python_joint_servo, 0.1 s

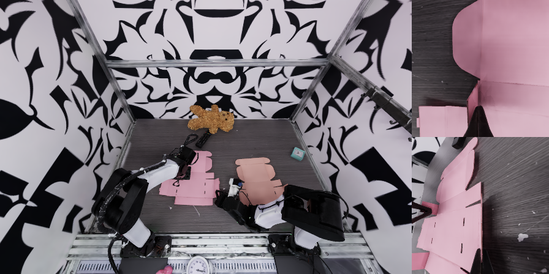R joints 67 103 24 43 29 73, 218 -1 23, 72 46 -52, -3 -73 -69, 1. L joints -28 97 54 -33 -17 -23, 311 195 34, 32 16 -94, -2 -99 -17, 0. Camera -48 65 802, 62 -1 -78, -1 -100 0
right.servo_j([1.170, 1.794, 0.420, 0.753, 0.508, 1.267])
right.gripper.move(0.001)
left.servo_j([-0.492, 1.691, 0.950, -0.578, -0.295, -0.395])
left.gripper.move(0.000)

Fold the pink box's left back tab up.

right.gripper.move(0.000)
left.servo_j([-0.492, 1.669, 0.948, -0.566, -0.344, -0.402])
